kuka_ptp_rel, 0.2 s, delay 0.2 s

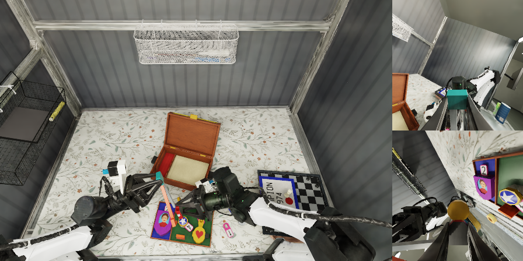R joints 40 73 27 14 -46 92, 159 -4 139, -2 93 -37, -44 -34 -83, 33. L joints -38 61 10 77 30 -41, 181 58 295, 31 -87 38, -89 -13 43, 31. Camera -122 -49 882, 63 -1 -77, -2 -100 0

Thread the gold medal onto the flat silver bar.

R: PTP_REL {A1 0.20, A2 -0.09, A3 0.16, A4 -0.30, A5 0.34, A6 -0.25}
R: GRIP(0.0)
L: GRIP(0.0)
